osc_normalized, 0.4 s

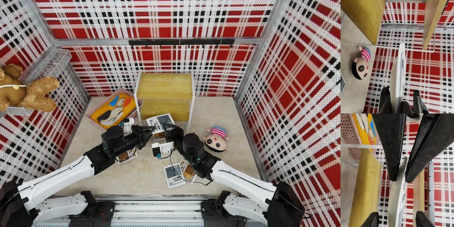R 283 -40 283, 79 60 -11, 9 7 99, 40. L 275 18 286, 63 -75 -20, 13 -14 98, 8. Camera -117 -64 881, 63 0 -77, 0 -100 -1

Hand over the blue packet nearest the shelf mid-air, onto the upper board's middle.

[0.000, 0.001, 0.003, 0.003, -0.002, -0.003, 0.31, 0.000, 0.000, 0.000, 0.000, 0.000, 0.000, 1.00]
